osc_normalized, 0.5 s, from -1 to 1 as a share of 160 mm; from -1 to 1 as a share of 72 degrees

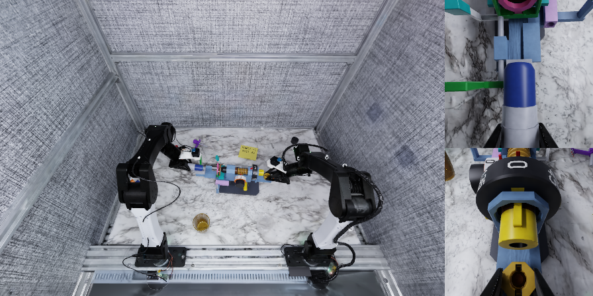R 322 -165 111, 7 82 -57, 100 -9 0, 28. L 356 214 145, -3 -50 -87, -99 10 -2, 33. Camera -132 55 878, 63 0 -78, 0 -100 0

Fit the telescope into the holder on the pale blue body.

[0.006, 0.001, -0.016, 0.005, -0.008, 0.004, 0.71, 0.000, -0.019, 0.036, 0.030, -0.003, -0.004, 0.60]
